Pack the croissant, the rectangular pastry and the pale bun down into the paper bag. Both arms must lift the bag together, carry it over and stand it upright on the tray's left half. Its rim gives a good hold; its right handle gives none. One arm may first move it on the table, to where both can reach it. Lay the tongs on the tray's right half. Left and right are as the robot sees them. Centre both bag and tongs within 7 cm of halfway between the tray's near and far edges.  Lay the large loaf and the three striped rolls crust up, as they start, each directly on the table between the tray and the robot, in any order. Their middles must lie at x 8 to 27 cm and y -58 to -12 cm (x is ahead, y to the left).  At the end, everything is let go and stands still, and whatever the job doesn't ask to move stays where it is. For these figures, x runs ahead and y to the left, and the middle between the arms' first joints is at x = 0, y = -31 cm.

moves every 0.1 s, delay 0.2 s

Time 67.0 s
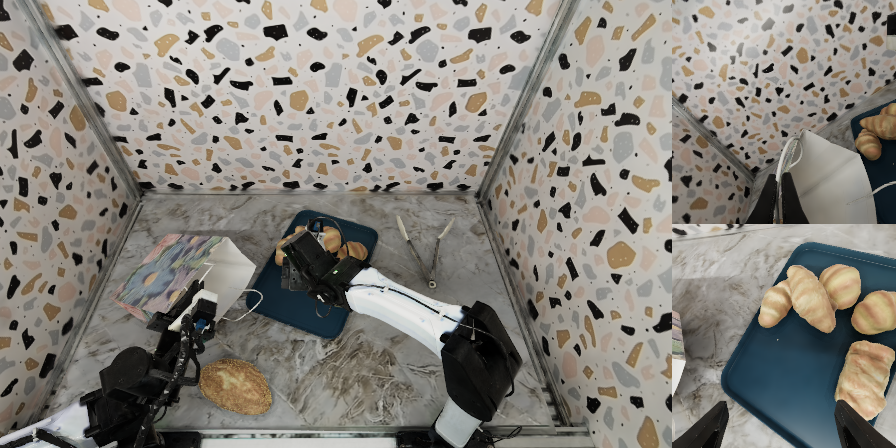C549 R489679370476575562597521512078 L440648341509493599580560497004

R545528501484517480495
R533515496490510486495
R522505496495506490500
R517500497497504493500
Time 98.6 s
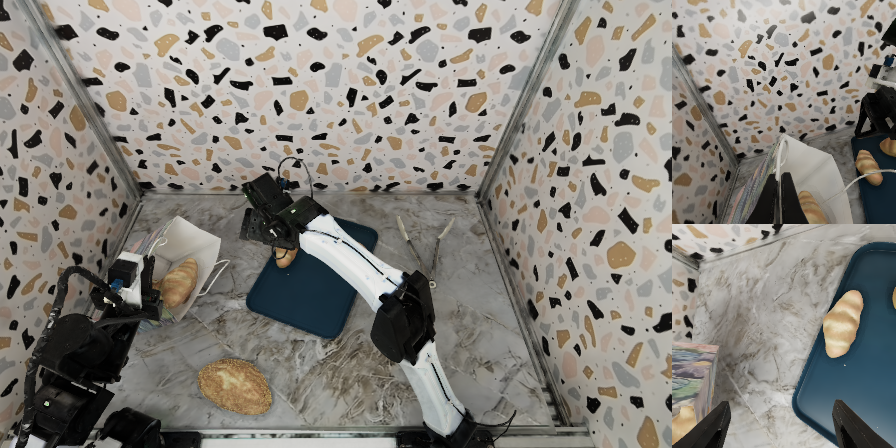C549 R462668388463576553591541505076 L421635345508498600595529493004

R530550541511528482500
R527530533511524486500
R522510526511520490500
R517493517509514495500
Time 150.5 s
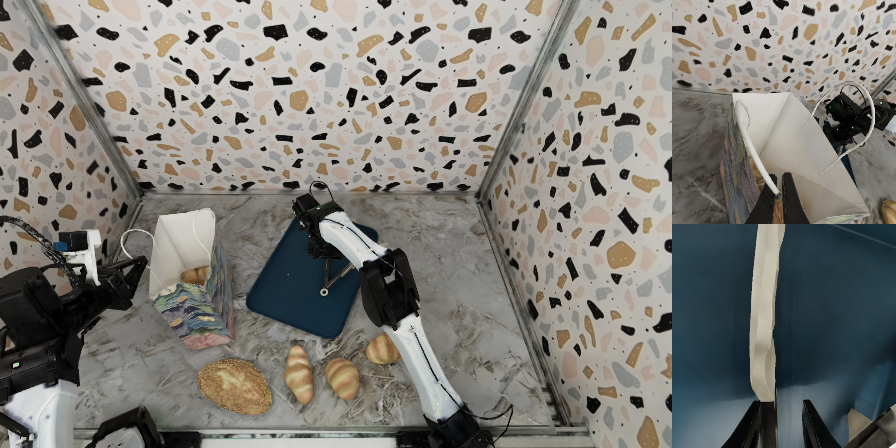C549 R503713405516594530598488485031 L413640349536527589590465474005

R500496499
R499496500
R499496500
R499496501
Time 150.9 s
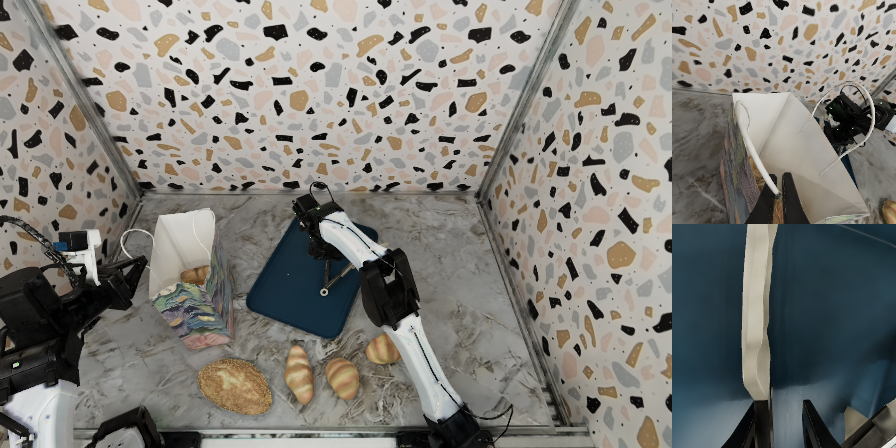C549 R504714405517594530598487485031 L413640349536527589590465474005

R498496501
R498496501
R498496501
R498496501
R498497501
R499496501
R499497501
R499497501
R499498500
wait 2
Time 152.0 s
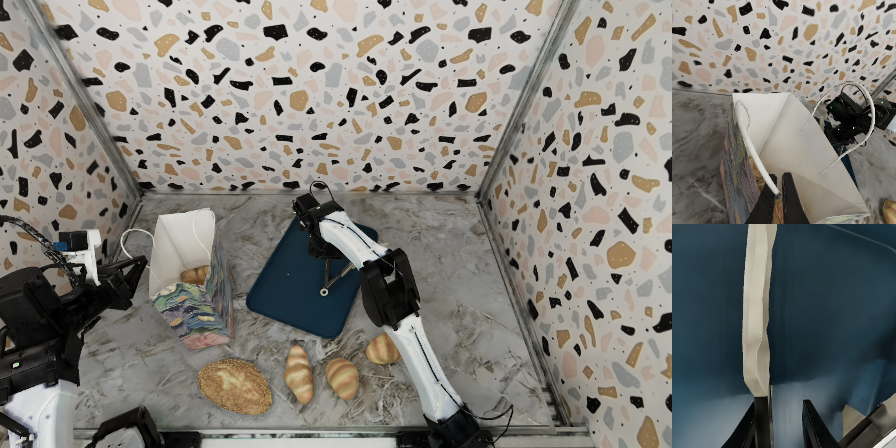C549 R504713405517594530598488484031 L413640349536527589590466474005

hold
R500502500
R500502500
R499495500
R498488499
R495470497
R493453497
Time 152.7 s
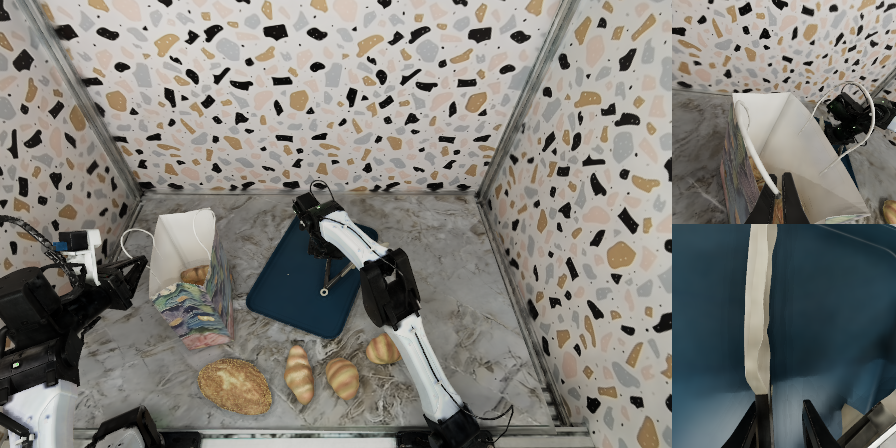C549 R504712405516594530598488484031 L413640349536527589590466474005

R487448486502493502500
R484461470500486502500
R480482451497476501500
R467470457505469508500
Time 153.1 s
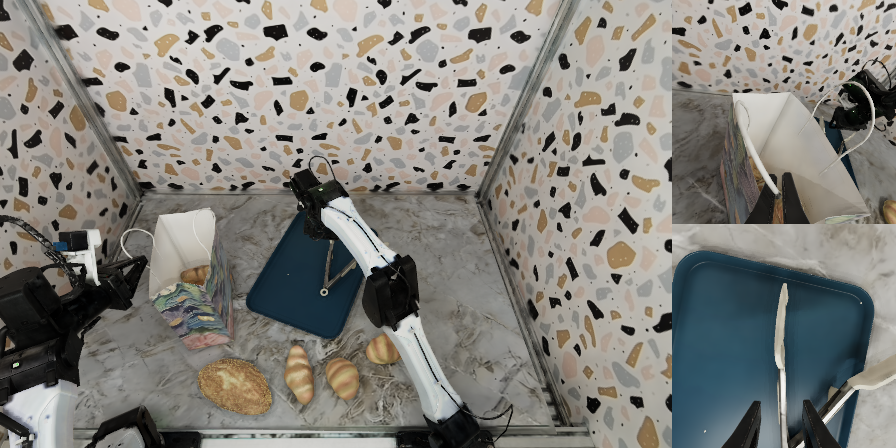C549 R501692405511592538599494486031 L413640349536527589590466474005

R459458462511465514506
R454452466514463517506
R452454466514462518506
R451460464513461516500
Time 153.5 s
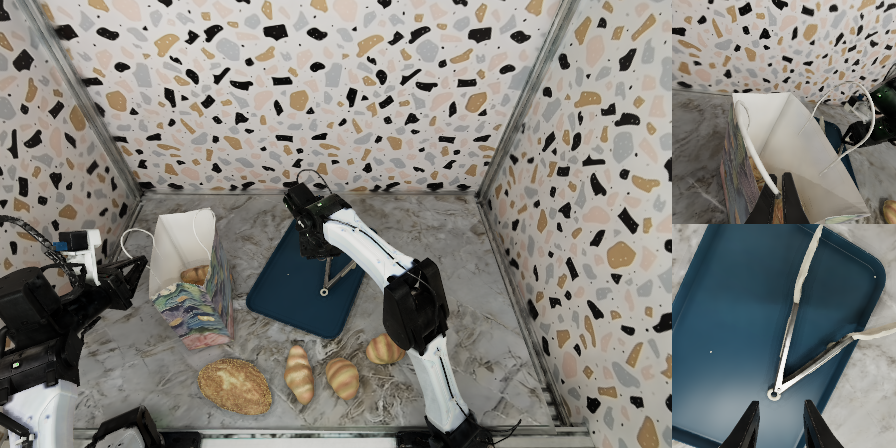C549 R496684387498592539599496513035 L413640349536527589590466474005

R449463462512460515500
R448462460512460515500
R446461458512460515505
R445461457512460515505
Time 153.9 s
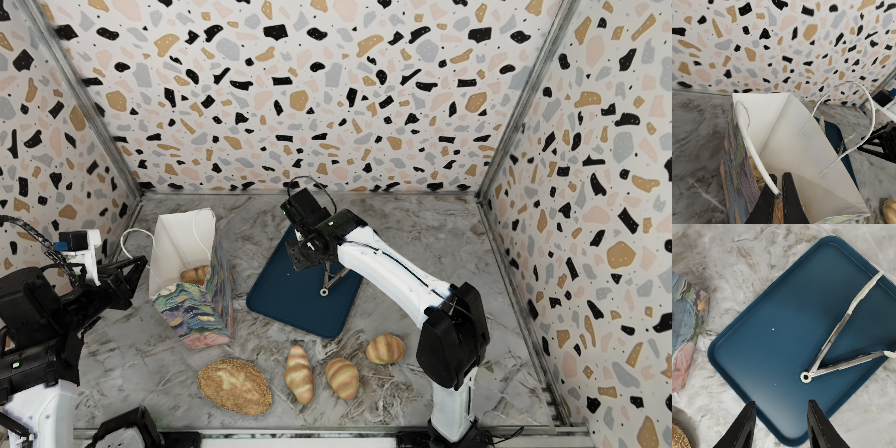C549 R486669373470584545588507547039 L413640349536527589590466474005

R442461457512460515505
R440463457512460515500
R436466457511460515500
R433465457512459516500
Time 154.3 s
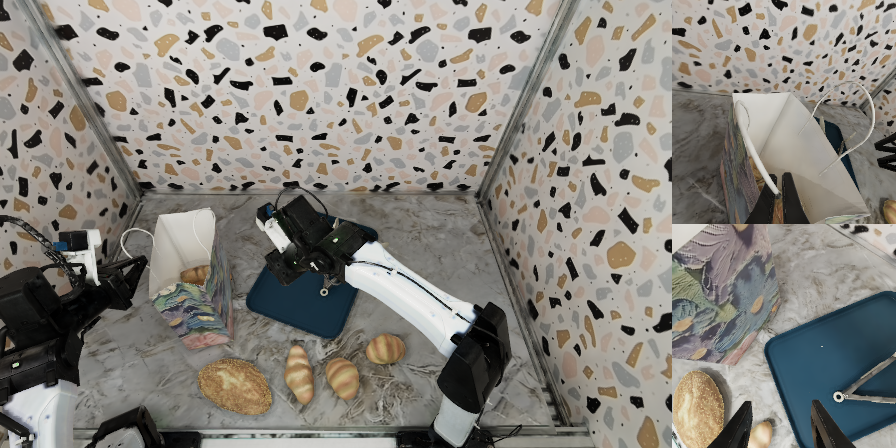C549 R473657359444574538564509576044 L413640349536527589590466474005

R431463462512461517500
R430466467512463517500
R440480477509470512505
R453493483506477508505
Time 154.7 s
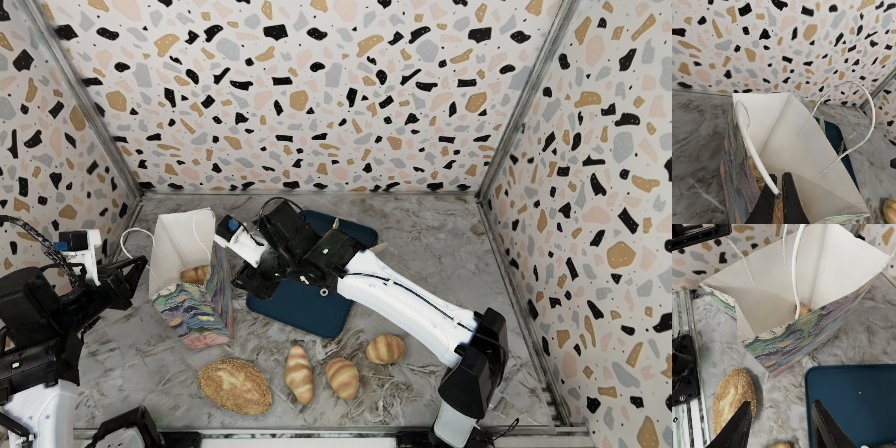C549 R457646345425562521531506595045 L413640349536527589590466473005

R469500491503485506500
R478500496501490505500
R482499500501493504500
R483501501501494504500
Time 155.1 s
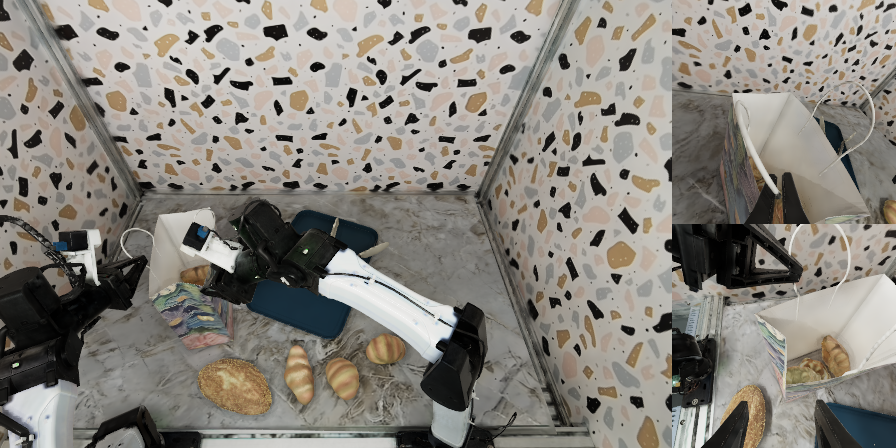C549 R447643340418557509513502599049 L413640349536527589590466473005

R484502501500495503500
R485504501500495503500
R487504502500496502500
R491502501500497502500
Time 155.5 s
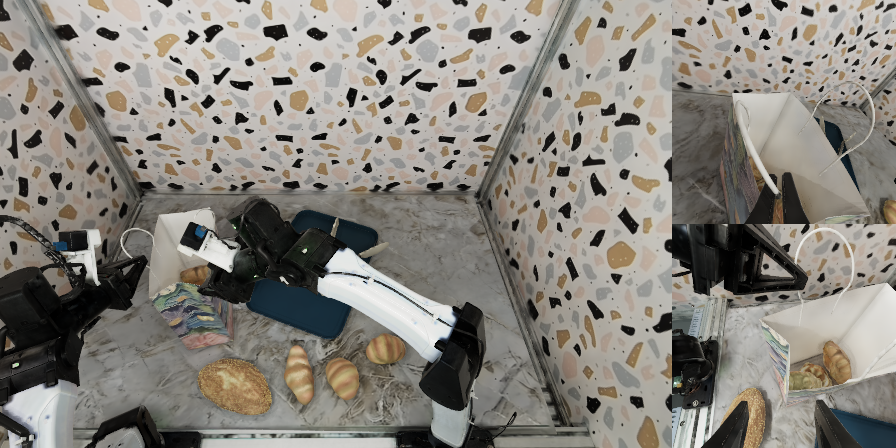C549 R446642340417555507510502599049 L413640349536527589590466473005

R495497500
R498495499
R500496500
hold
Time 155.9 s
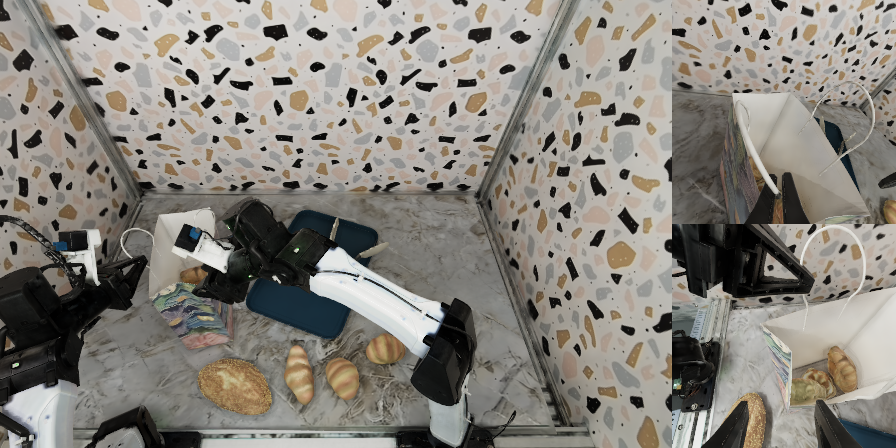C549 R443644340416554504507502600049 L413640349536527589590466473005

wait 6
R497504502
R493507503
R485513507
R478519510500500500500
R474521510
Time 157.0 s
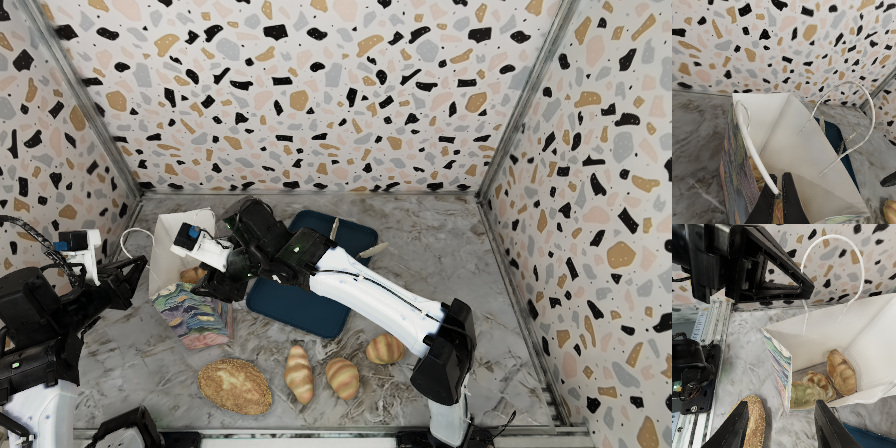C549 R442643340416553504506502600049 L413640349536527589590466473005

R474519507
R476512504
R478507504
R483504505502501502500
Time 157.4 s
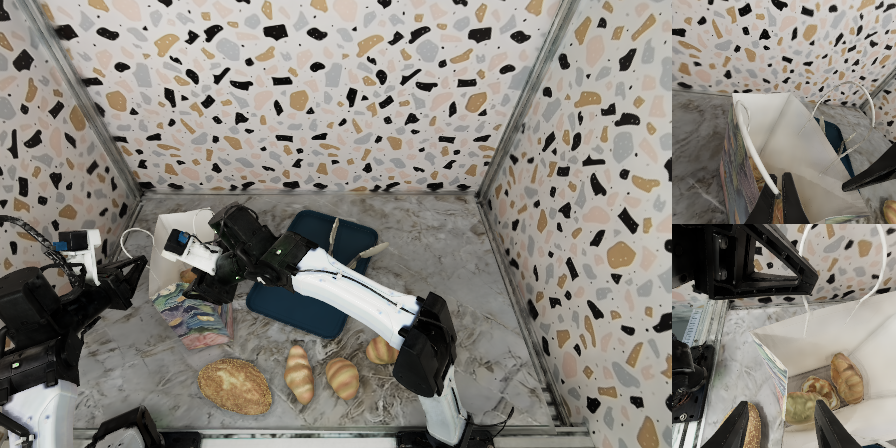C549 R435651342416555503505503600049 L413640349536527589590466473005

R487505505
R492504505500502501479
R494503504500502501479
R495503504500502500475
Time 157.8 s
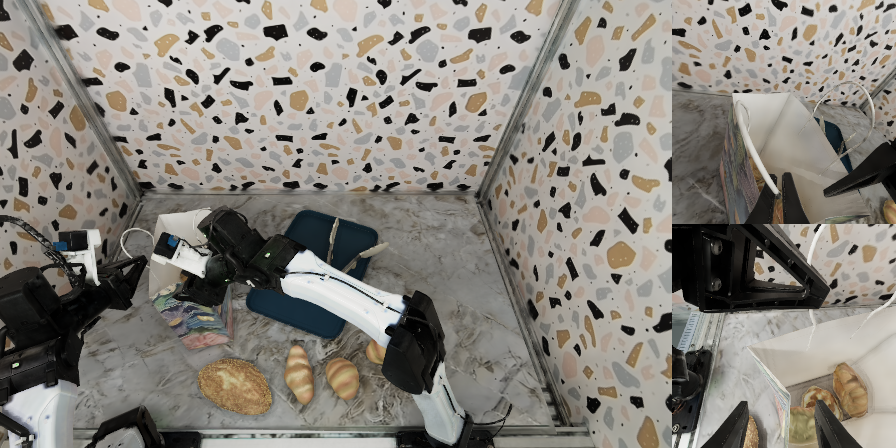C549 R431652342416554502504501600045 L413640349536527589590466473005

R496503504500502500487
R496503504500502500486
R497504503500502500492
R497503502500502500493
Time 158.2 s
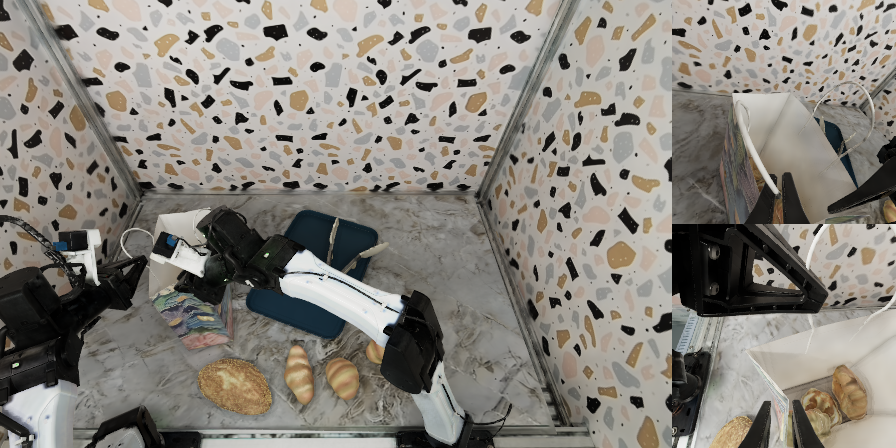C549 R430652343415553503504501600015 L413640349536527589590466473005

R498502502
R499502501500501500493
hold
R499502499
